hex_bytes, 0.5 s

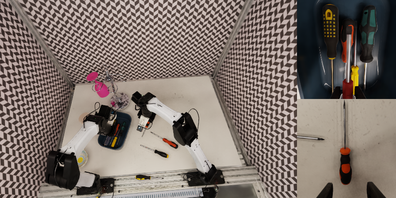R -34 917 445, -2 100 4, -92 -3 40, 42. L -253 902 356, 5 98 17, 97 -1 -25, 18. Camera 993, -2 84 55, 100 3 0

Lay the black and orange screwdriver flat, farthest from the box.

7F080180D7F58057F68747FB7FC800800800800FFF
